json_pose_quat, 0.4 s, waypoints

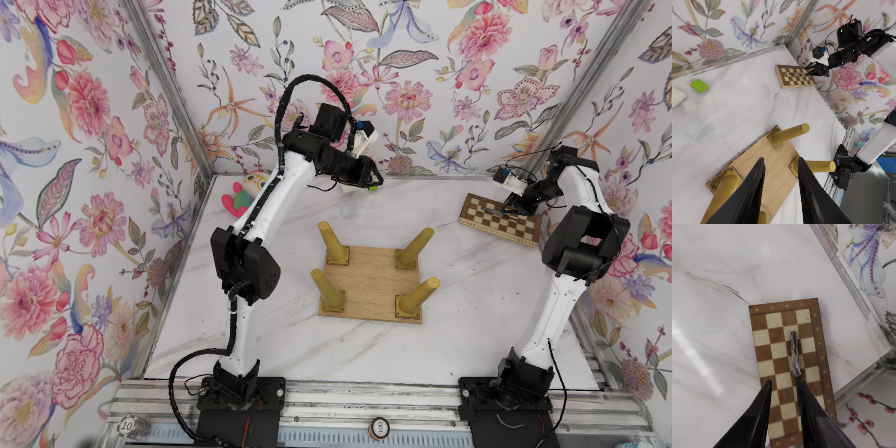R 496 -432 105, 35 29 -89, 81 -58 13, 29. L 418 -8 299, 24 -73 -64, -63 -62 47, 34. Camera -148 75 858, 61 1 -79, 0 -100 -1
{"right": {"position": [0.496, -0.432, 0.105], "rotation": [0.047, -0.858, -0.457, -0.229], "gripper": 0.029}, "left": {"position": [0.418, -0.008, 0.299], "rotation": [0.346, 0.866, -0.268, 0.243], "gripper": 0.034}}

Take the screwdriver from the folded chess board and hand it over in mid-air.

{"right": {"position": [0.506, -0.442, 0.081], "rotation": [0.055, -0.859, -0.462, -0.212], "gripper": 0.028}, "left": {"position": [0.417, -0.009, 0.300], "rotation": [0.343, 0.867, -0.272, 0.240]}}
